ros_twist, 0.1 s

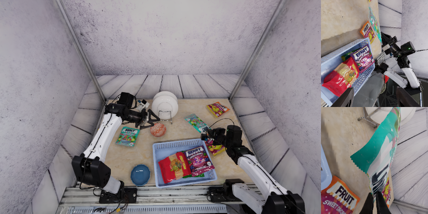R 317 -238 161, 80 35 -49, 56 -15 81, 3. L 289 99 305, 5 -87 -49, -10 -49 86, 59. Camera -125 68 900, 66 0 -75, -1 -100 -1

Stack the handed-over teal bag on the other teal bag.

right_twist: {linear: {x: -0.022, y: 0.187, z: 0.025}, angular: {x: 0.08, y: -0.75, z: 1.27}}
right_gripper: {position: 0.000}
left_twist: {linear: {x: 0.000, y: 0.000, z: 0.000}, angular: {x: 0.00, y: 0.00, z: 0.00}}
left_gripper: {position: 0.060}
